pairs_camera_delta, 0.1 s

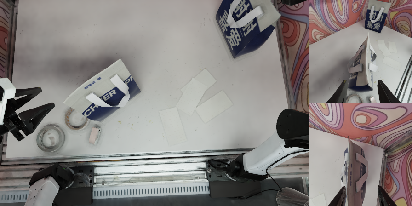R 343 -310 507, -8 -54 83, 95 -29 -10, 50. L -268 -9 471, 67 -51 53, 69 69 -20, 50. Camera 773, -1 -17 -99

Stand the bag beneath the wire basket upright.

R: position x=-7 y=+8 z=+3 rotation rx=-2.0 ry=-0.9 rz=-2.8 grip=-1 | L: position x=+11 y=+15 z=-2 rotation rx=+0.7 ry=+2.5 rz=+3.8 grip=-1
